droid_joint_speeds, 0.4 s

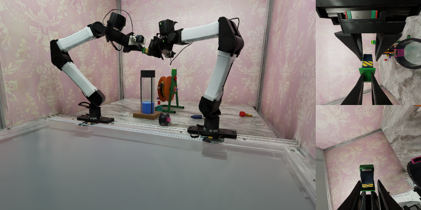R joints 67 73 70 -6 14 112, 205 70 378, 60 78 -17, -36 7 -93, 35. L joints -67 49 73 -46 -34 71, 184 116 391, 82 -49 -31, -33 6 -94, 15. Camera -796 -343 273, 92 33 -19, 34 -94 0

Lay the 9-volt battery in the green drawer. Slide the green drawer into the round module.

[0.03, -0.02, -0.01, -0.01, 0.03, 0.01, 0.63, 0.01, 0.00, 0.00, 0.01, -0.01, 0.00, 1.00]
